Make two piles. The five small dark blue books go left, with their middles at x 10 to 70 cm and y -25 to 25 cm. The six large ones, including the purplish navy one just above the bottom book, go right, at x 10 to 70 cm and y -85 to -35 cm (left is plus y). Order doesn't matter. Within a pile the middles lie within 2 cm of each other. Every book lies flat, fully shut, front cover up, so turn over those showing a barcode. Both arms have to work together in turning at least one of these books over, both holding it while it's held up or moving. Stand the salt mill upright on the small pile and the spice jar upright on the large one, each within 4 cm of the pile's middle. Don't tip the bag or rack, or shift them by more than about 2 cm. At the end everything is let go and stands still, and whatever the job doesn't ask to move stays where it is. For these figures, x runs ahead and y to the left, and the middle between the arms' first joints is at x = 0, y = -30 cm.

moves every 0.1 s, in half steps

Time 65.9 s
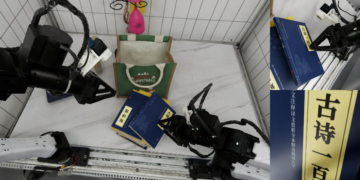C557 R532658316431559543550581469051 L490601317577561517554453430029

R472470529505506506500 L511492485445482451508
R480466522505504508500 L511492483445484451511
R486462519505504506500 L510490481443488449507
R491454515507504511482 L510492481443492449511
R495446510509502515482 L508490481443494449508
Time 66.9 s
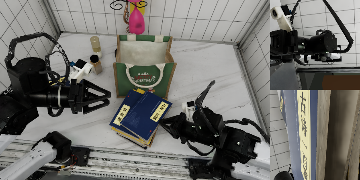C557 R530650317426549546541587473005 L488606314598518508518402490049

R482370504510496521500 L495492466465526465500
R465322491516480541500 L493488463474528474500
R450302478521466556496 L493490463480528480500
R450308454524450562496 L493482466493522485500
R452304438528442566496 L493482470501518488500
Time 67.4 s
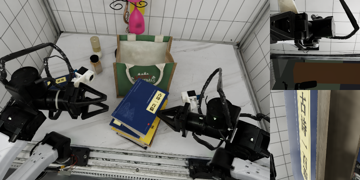C557 R524627315412530538525595483005 L487605310600503496503400502049

R464302429532440561496 L496484478503512492500
R475304426535442559496 L499492486502508496500
R481356443528452542496 L499500492498506498500
R482408459518462526496 L500506496
R488442475511476515496 L500506496
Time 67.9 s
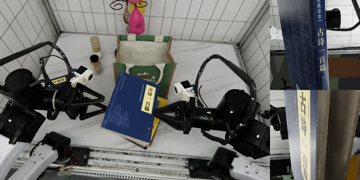C557 R519608306401507513507600496005 L487602308600500493500400500049

R493452485509486513496 L500508496
R499446490511492515496 L500506498
R501444492511494515496 L500504498
R501446494511496515496
R502446496511498515496
